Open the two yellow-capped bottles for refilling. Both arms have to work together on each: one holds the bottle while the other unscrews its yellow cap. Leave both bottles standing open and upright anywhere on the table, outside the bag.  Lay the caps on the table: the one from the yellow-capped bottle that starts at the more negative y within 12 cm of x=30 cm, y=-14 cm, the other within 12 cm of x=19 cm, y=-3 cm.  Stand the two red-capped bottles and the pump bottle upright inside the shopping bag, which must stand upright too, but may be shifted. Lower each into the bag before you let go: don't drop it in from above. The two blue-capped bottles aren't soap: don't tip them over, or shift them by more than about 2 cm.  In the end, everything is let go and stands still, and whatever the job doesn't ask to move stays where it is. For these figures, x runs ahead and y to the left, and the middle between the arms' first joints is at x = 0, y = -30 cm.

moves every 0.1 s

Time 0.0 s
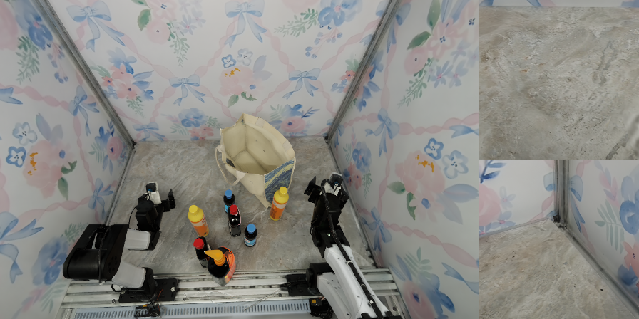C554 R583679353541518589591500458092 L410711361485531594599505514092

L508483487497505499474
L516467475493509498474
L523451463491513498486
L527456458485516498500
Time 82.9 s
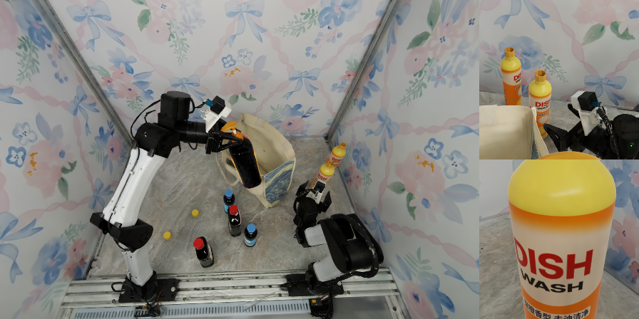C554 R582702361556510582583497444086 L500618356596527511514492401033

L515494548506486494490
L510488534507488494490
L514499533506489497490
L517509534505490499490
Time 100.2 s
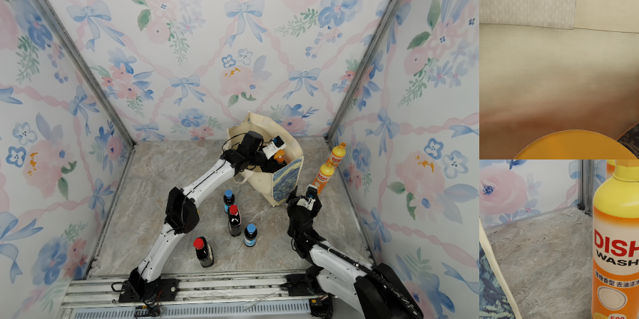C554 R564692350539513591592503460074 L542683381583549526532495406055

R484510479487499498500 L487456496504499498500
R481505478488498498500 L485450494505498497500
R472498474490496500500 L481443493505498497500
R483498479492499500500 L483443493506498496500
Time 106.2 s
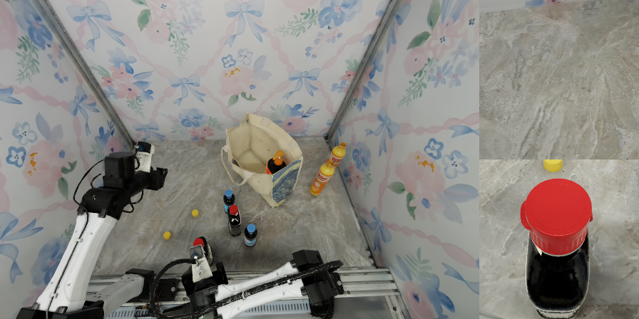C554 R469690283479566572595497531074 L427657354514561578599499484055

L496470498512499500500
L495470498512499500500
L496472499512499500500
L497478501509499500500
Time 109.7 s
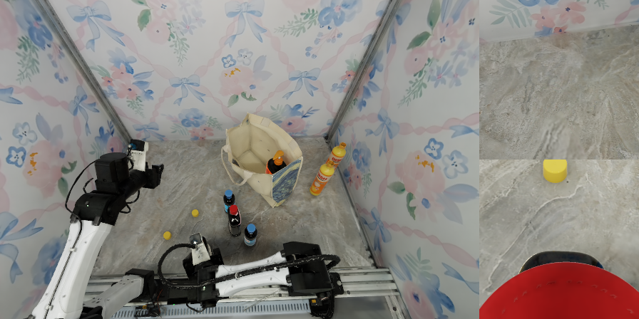C554 R464703296478565572594496533074 L426650353512553584599500485055

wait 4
R501498500
R501498500
R501498501
hold
hold
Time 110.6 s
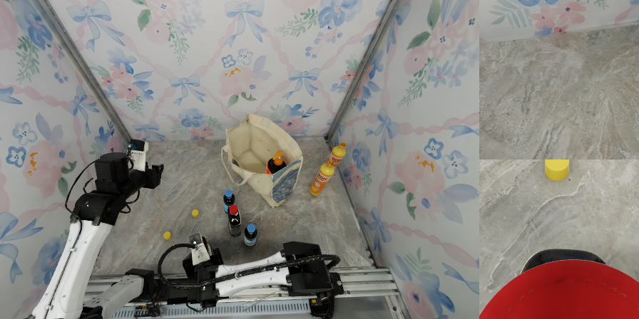C554 R464704296477566572594496533074 L426650353512553584599500485055

R500498500500501500460
R500498500500501500460
R500498500500501501460
R499498500500500501461
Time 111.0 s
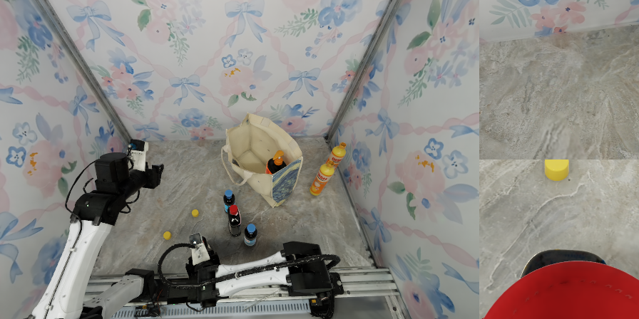C554 R464704296477566572594497533036 L426650353512553584599500485055

R499498500500500501465
R499498500500500501465
R499498500500500501465
R496487503503501504490
R494476506506502508490
R495461507506502508490
R496447508506502508490
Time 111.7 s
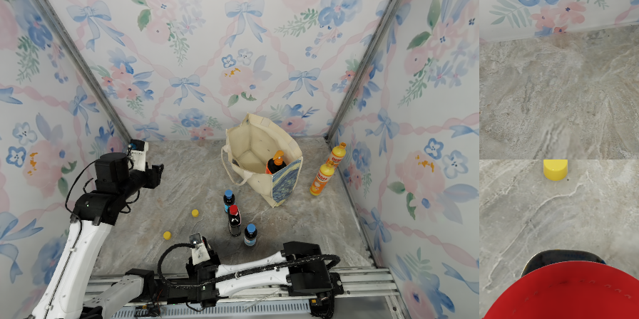C554 R464703296478566572594496533035 L426650353512553584599500485055

R499429516506503508490
R502415524507504509490
R505429523507503508490
R511433529508503506490
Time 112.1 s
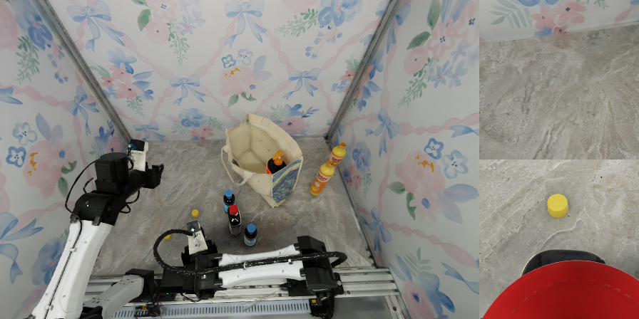C554 R464686300476565572595501530035 L426650353512553584599500485055

R515437533508503503490
R515432541509503503490
R516425547509504506490
R513438534509502506490
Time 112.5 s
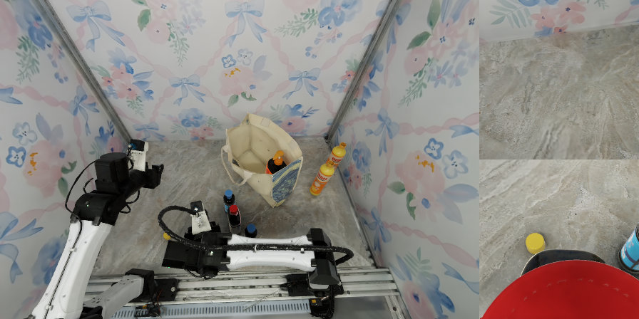C554 R467676310480564574596499527035 L426650353512553584599500485055

R514439533509501506490
R514439535508501505490
R515435542508501505490
R519431548509503506490
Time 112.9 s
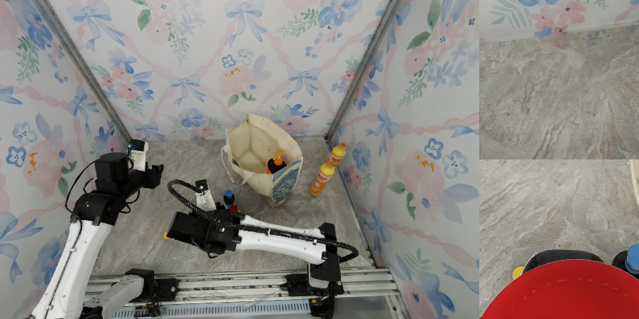C554 R472661323481562576597500524035 L426650353512553584599500485055

R520438545509502504490
R519446539507500502490
R517454534506499501490
R514460531506499501490
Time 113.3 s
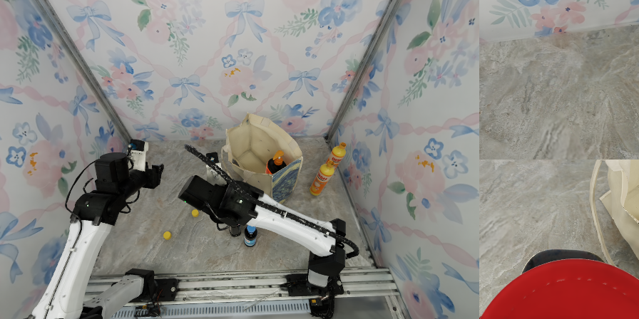C554 R480648336483561578598499522035 L426650353512553584599500485055

R509469526506499501490
R504475522505499501490
R501478520505498502490
R499478519505499503490
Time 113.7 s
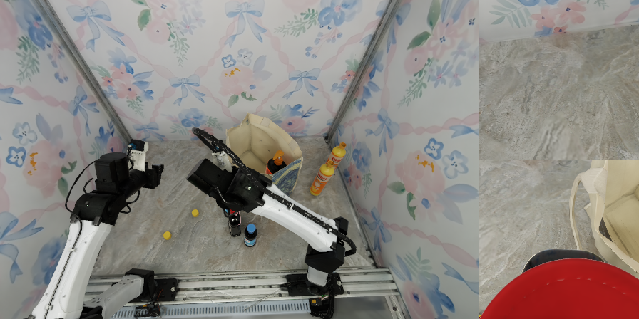C554 R484645341485562577597496522035 L426650353512553584599500485055

R500477518506499504490
R498476516507500505490
R497477514507500505490
R497477514507500506490
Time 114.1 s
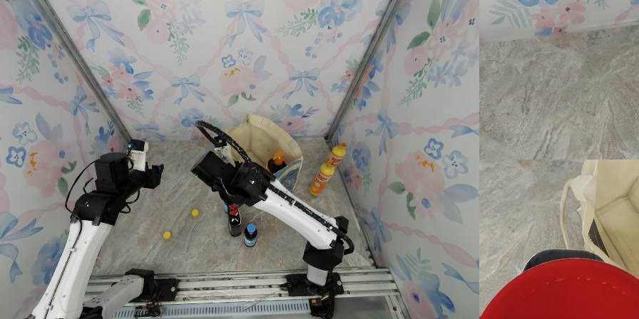C554 R486644344486563577597494522035 L426650353512553584599500485055

R496477515507500506490
R497477515507501506490
R496477514508501506490
R494478511508500506490
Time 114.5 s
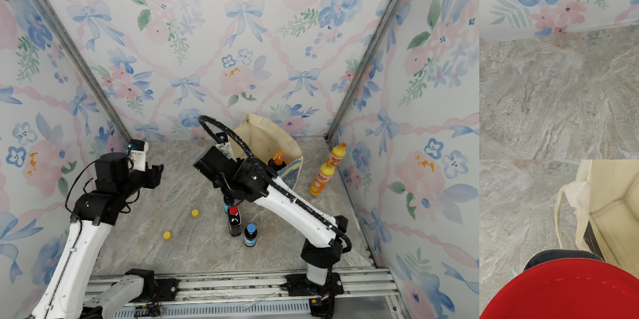C554 R488643346487563577597493522035 L426650353512553584599500485055

R493480509508500506490
R493480509507500507490
R493480509507501507490
R493480509508501507490
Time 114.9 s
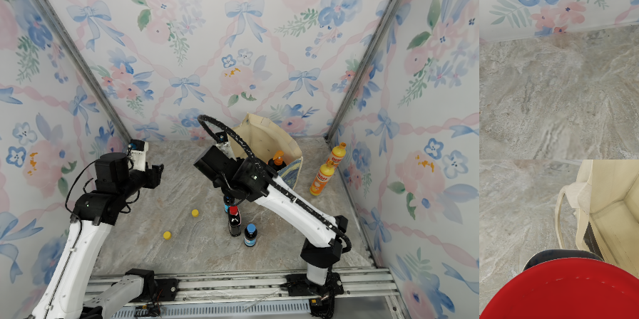C554 R487643346487563577597493523035 L426650353512553584599500485055

R493481508507501507490
R494485508506501506490
R496487507506502505490
R497490506505502504490
